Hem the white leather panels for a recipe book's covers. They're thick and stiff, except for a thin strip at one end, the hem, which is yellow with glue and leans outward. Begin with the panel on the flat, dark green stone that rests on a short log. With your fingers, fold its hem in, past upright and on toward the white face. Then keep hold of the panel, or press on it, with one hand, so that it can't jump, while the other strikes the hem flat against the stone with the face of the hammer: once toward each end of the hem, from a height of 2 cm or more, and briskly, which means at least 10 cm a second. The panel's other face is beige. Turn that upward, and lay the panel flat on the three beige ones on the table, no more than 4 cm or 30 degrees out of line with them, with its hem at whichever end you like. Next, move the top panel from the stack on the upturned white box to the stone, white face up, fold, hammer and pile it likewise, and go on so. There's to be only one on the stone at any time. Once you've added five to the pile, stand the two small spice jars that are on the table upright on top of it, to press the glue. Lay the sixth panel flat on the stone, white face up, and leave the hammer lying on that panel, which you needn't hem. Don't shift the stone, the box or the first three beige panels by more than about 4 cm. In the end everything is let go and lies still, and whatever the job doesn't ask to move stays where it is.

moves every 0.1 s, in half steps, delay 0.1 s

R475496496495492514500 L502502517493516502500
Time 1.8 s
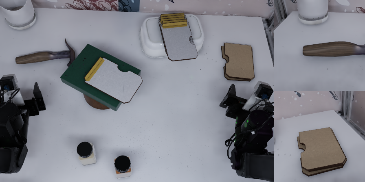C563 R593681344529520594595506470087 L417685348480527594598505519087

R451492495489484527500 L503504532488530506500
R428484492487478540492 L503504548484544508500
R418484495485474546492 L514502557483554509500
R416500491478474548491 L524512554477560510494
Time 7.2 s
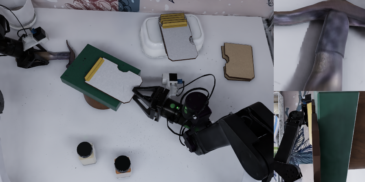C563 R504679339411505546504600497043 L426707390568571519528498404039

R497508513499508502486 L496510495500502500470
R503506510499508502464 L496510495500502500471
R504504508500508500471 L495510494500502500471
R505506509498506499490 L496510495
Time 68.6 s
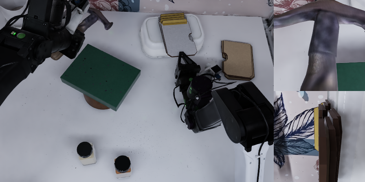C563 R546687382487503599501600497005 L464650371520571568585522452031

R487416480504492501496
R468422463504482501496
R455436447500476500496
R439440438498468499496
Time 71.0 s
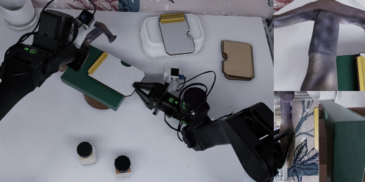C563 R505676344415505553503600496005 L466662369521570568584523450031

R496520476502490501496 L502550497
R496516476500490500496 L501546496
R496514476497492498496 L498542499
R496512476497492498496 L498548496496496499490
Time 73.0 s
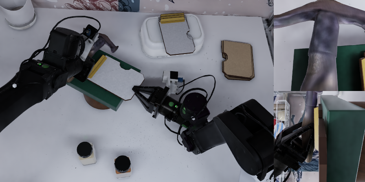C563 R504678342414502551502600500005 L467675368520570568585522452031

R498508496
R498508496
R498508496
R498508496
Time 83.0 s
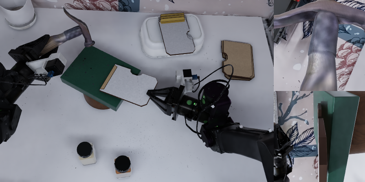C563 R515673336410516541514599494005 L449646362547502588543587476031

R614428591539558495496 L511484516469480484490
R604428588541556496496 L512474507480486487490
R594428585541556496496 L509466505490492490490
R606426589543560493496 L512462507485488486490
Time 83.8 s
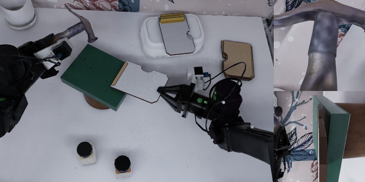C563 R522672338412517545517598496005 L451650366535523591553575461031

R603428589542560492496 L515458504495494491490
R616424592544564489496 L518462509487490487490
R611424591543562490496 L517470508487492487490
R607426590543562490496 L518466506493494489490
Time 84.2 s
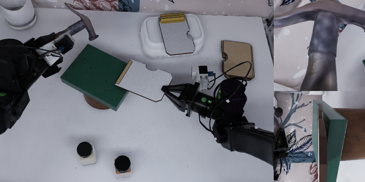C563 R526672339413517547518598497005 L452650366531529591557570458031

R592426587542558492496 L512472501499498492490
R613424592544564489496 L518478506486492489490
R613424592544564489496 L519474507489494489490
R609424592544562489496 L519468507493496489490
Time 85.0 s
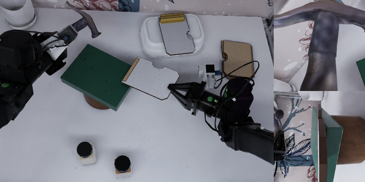C563 R531671341415518550520598499005 L454650368527538588564562454031

R607424590544562489496 L518464509496496492490
R604424585543558487496 L521474512486492489490
R589426574541550486496 L521490512477488487490
R562430558539538489496 L511510506478490493490
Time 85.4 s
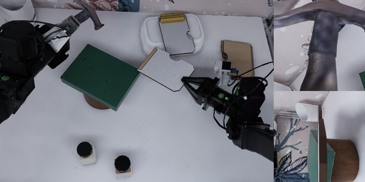C563 R542670347425519564524597500005 L457643370528537588567559454031

R548428549537530491496 L504526501475490493490
R538420542540524493496 L501528498475490496490
R538416542540522493496 L504520501478492496490
R537414544542522492496 L507512501482492497490
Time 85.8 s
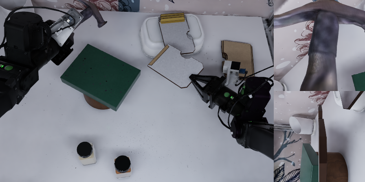C563 R547672350431522569528596498005 L458644371526544586571552452031

R534412541542520492496 L506508499485494496490
R532412540543520493496 L504510501485494496490
R532412540542520495496 L504510501485494496490
R531412539542518495496 L504510501487494497490
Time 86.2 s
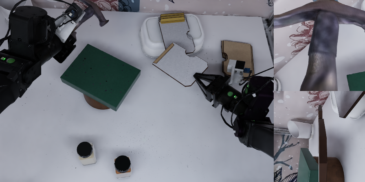C563 R551672351434522572530595498005 L460645372524550583574546451031

R525412537542516495496 L502510497491496498490
R520412536541516496496 L501510496494498501490
R514412534539514495496 L498508496
R514412534539514495496 L498506499
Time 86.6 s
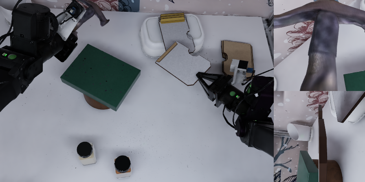C563 R553672352435522573531595499005 L460645372524553581576543450031

R514412534539514495496 L498506499
R514412534541514496496 L500504500
R512418530538514497496
R512428524534512498496
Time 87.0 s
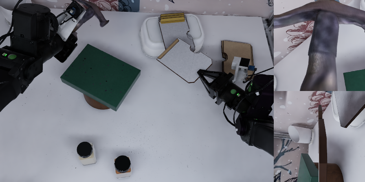C563 R554669353437520575532595501005 L460646371523554581576543450031

R508440519528508499496
R503452512523504500496
R499462507520502500496
R498472503516500499496
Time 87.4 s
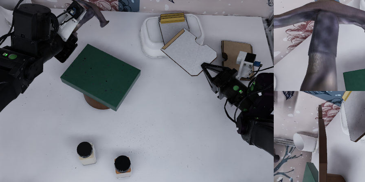C563 R555664356441515579533594507005 L460646372523554581576543450031

R496480502511498499496
R496490499506498499496
R497496498
hold
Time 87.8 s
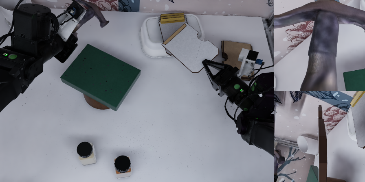C563 R555661356441511580533594512005 L460646372523554581576543450031

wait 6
R500504500
hold
R500504500528496461496 L510506500485494493490
R500504500557492423496 L517514501471486488490
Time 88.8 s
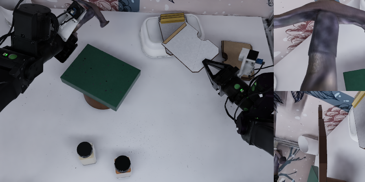C563 R555661356441510580535593514005 L460646372523554581575543450031

R500504500579488392496 L524520501458480483490
R500504500591486376496 L523530493450476479490
R500504500597486368496 L509534485459480484490
R500504500601486363496 L496536479471484492490
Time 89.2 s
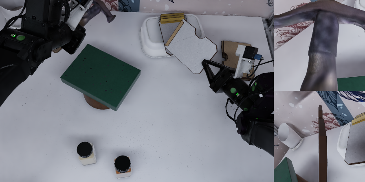C563 R555661356441510580569557544005 L465645375523563574581530450031

R500504500602486361496 L490532477480490497490
R500504500603486360496 L492520484487494497490
R500502500603486360496 L495512491492496497490
R500502500603486360496 L498510493494496498490
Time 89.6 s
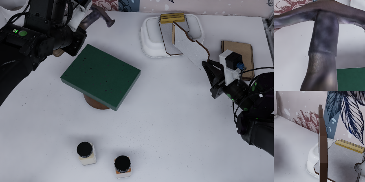C563 R555661357441510580578479560005 L465649372521569569584524451031

R525512510572496387496 L496508495
R549522518542508413496 L498506496
R570532527519520436496 L498504499
R586536533506530449496
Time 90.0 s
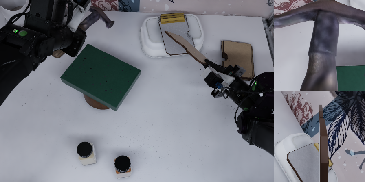C563 R557662357443512581549425545005 L465649372520570568585522451031

R590542534499532456496
R588548533495534458496
R591552533492534461496
R591560533489534461496
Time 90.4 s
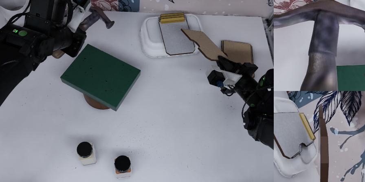C563 R569664362459518590536413534005 L465649372520571568585522452031

R596564533488536463496
R594562532488536463496
R594558532491536463496
R597554532491536463496
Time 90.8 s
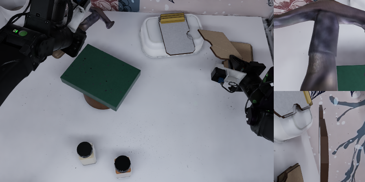C563 R581670367478525594524408530005 L465650372520571568585522451031

R597552532493536464496
R598548530495536464496
R589554528497532465496
R582560525499530469496
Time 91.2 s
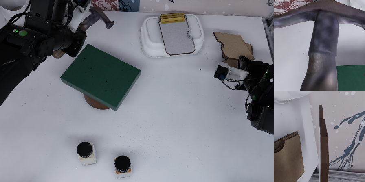C563 R593677371498531595512406531005 L465650372520571568585522451031

R561572516500522477496
R543576510503514487496
R529558505503510492496
R521544499504506495496
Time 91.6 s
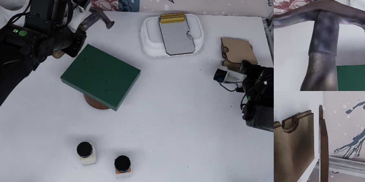C563 R599687374508532594504405532005 L465650372520571568585522451031

R516530495504506498522
R515528494503506500522
R515542491497506500537
R513556487493506502522
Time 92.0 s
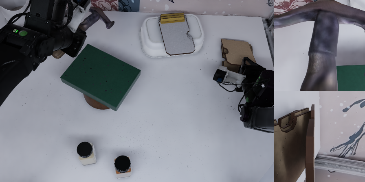C563 R600688375509527596502404527031 L465650372520571568585522451031

R511564486490504503511
R509564485490504503500
R508552461490504503500
R505544435490504503500
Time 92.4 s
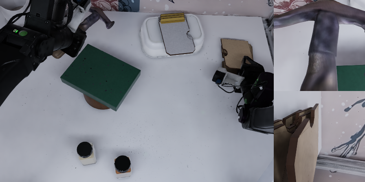C563 R600691375510526596502404526047 L465650372520571568585522451031

R485522428492502504500
R467486434498500503500
R453456446504498501500
R461474462
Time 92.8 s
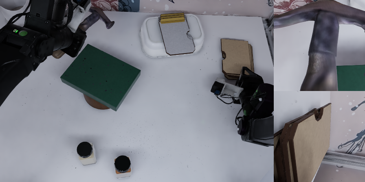C563 R597691366509528596502404528047 L465650372520571568585522451031

R461490459495498504500
R460502454491500505500
R448496442488498506500
R461506455488500506500
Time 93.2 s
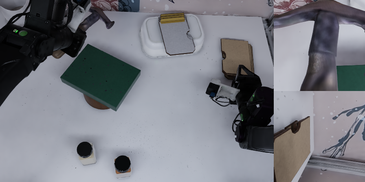C563 R589681361506522597499402522047 L465650372520571568585522451031

R462512458487500507500
R457522457484502508500
R456528459482500507500
R451522472485500506500
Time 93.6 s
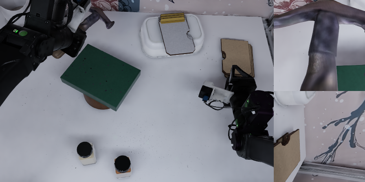C563 R580674356501518598498402519047 L465650372520571568585522451031

R450526486484500505500
R440536502484498505500
R440534519488498503500
R445530538492498504495
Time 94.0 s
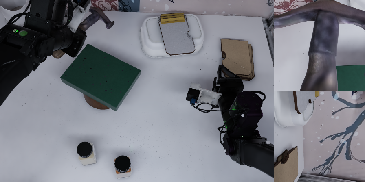C563 R568672355495519598497402519047 L465650372520571568585522451031

R446534547493498502495
R452532546495500504495
R458524541498500503500
R466520534
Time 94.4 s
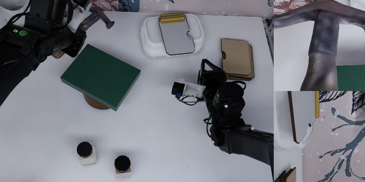C563 R559673361491519598496402519041 L465650372520571568585522451031

R484522521496502502500
R487526517493502502500
R489530517493502502500
R485532519493502502500
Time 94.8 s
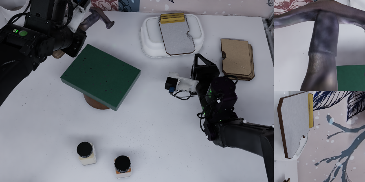C563 R553672366489516598496401516040 L465650372520571568585522451031

R486534515493502502500
R490534513492502501500
R492530514493502502500
R492530514493502502500
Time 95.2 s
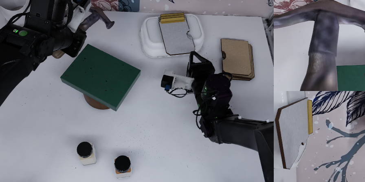C563 R550672368487516598496401515040 L465650372520571568585522451031

R490534513492502501500
R494536508492502501500
R501534506492502501500
R505536504492504501500
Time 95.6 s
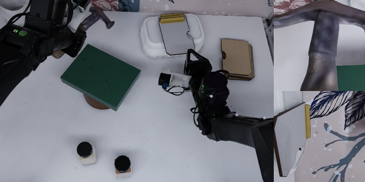C563 R548672370486515598496401514040 L465650372520571568585522451031

R505534504492504501500
R505534504490504500500
R506536502490504500500
R504530501492504501500
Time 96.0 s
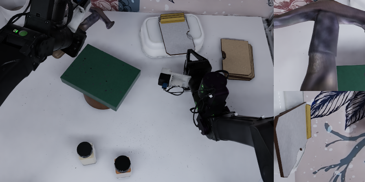C563 R548672370487515598496401514040 L465650372520571568585522451031

R503522500493502502500
R503512500
R501508498
R501506498
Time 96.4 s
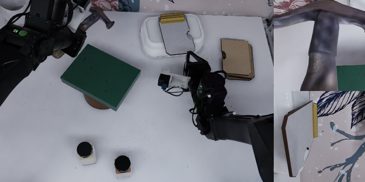C563 R549675370488517598497402517040 L465650372520571568585522451031

R501506498
R501506498
R501504498
hold
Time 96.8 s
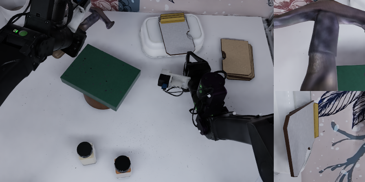C563 R549676370488518598498402518040 L465650372520571568585522451031

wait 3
R499520512504498501500
R499540524510498500500
R496552538514498501500
R497538546522496502500
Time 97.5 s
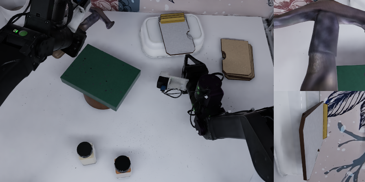C563 R548684371488521597497402520040 L465650372520571568585522451031

R496498558532496504500
R493476565536496505500
R489464563533496503500
R488466559529496502500
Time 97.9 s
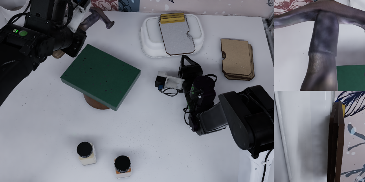C563 R548692380488514598498401514040 L465650372520571568585522451031

R492468539520496500488
R496476522516496499488
R499480507511498499466
R499484504511498499472
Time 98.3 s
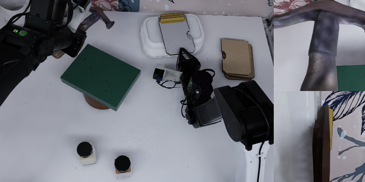C563 R547690386487507599500400507020 L465650372520571568585522451031

R499482504511498499490
R500490503507498498500
R500462503506498499500
R500432503
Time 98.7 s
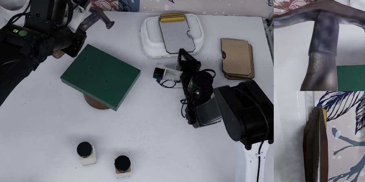C563 R547688386486503599500400503005 L465650372520571568585522451031

R500420503
R482410484507490498496
R464406465510482500496
R449412448508474499496
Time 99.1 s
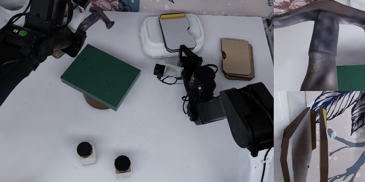C563 R546682385485505599499400505005 L465650372520571568585522451031

R456430459508478499496
R446430456508474499496
R442430450508472499496
R445430447508472499496
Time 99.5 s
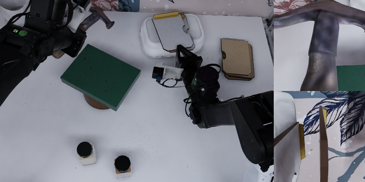C563 R541675379476506597499400506005 L465650372520571568585522451031

R438424442512466501496
R435428440512462501496
R431442432510454500496
R427448428508448499496
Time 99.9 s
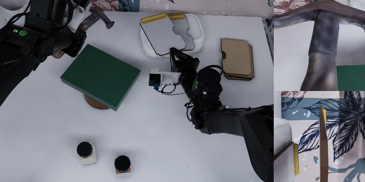C563 R533669372462506592499400506005 L465650372520571568585522451031

R425456427508444499496
R423462426510442500496
R423470423510440500496
R422478417510440500496
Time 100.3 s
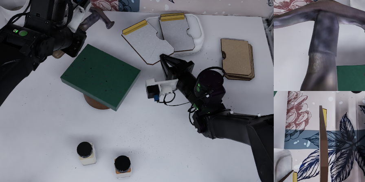C563 R524667363441506581498400507005 L465650372520571568585522451031

R424484416510444500496
R425490417512448501496
R430498421513456503496 L502524497
R436506425515464504496 L506550492
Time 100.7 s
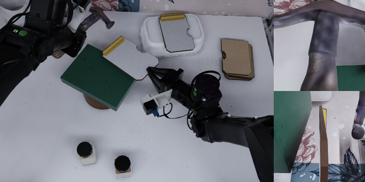C563 R515669354425508566497400509005 L465650372520571568585522451031

R443524436515472504496 L509572489
R450534444513476503496 L511568486
R468512463515484504496 L511524496508500496490
R481512473512488504496 L512508501512498494490
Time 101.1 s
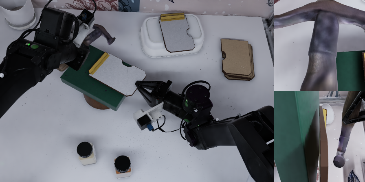C563 R507675345416506554496400506005 L465665369519575563583521449031

R486518476509490502496 L509504505514498495490
R490524480506492502496 L510512500511496496490
R490520480503492500496 L507506498508498496490
R490516480501492498496 L506498499508496496490
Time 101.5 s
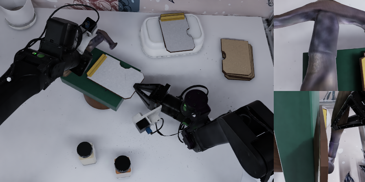C563 R506677345415502553498400502005 L466671369520573565583523449031

R490514480500492497496 L504498501508496496490
R490514480498492499496 L504502498506496495490
R490514480498492499496 L504506495504496495490
R490512480497492498496 L504504495504496495490
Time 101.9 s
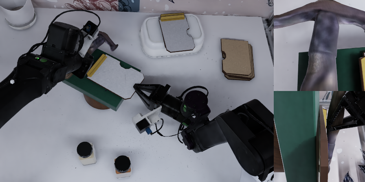C563 R506678344415502553499400501005 L467673369520572566583523450031

R491512483497492498496 L505502496505498496490
R491510485497494498496 L505504496
R494510488497494498496 L505502496
R495510491497496498496 L502496497
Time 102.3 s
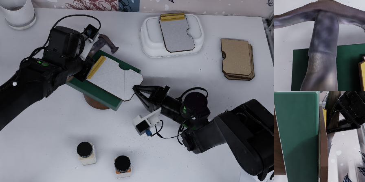C563 R505678343414501552499400500005 L467675369520571567584523450031

R496510495 L503492500
R496510495 L501492498
R496510495 L500494497
R496510495 L501494496
